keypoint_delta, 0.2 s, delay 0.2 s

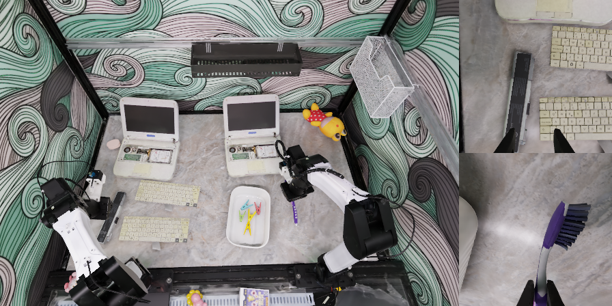R 244 910 383, -3 100 1, 94 2 34, 12. L -401 829 317, 2 88 47, 100 0 -4, 33. Camera 987, 1 84 53, 100 -1 0

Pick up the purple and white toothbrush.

R453463495475493523454498508 L500500500505500500496500500
